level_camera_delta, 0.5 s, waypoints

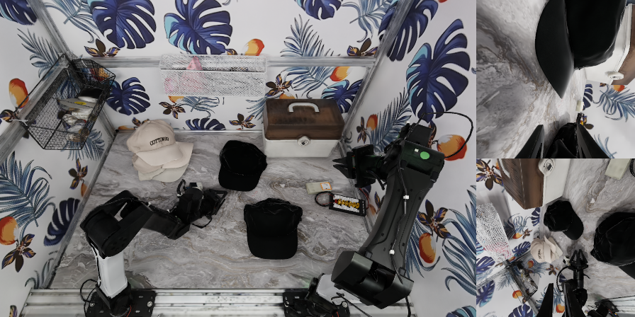R 282 544 419, -45 65 61, 15 73 -67, 12. L -59 834 478, 64 41 65, 30 -91 28, 35. Camera 884, 0 78 63, 100 0 0

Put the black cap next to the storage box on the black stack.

R500500500500500500499 L535529538500500500501
